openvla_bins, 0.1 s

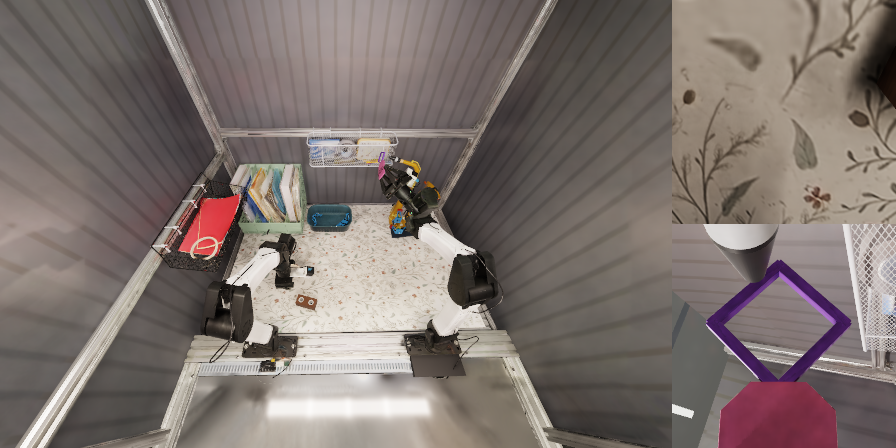R 181 -194 749, -62 -77 15, -28 39 88, 39. L -202 242 855, 0 63 78, 7 78 -63, 59. Camera 897, -1 -63 -77

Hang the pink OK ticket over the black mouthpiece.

128 128 128 128 128 128 0 128 128 128 128 128 128 174
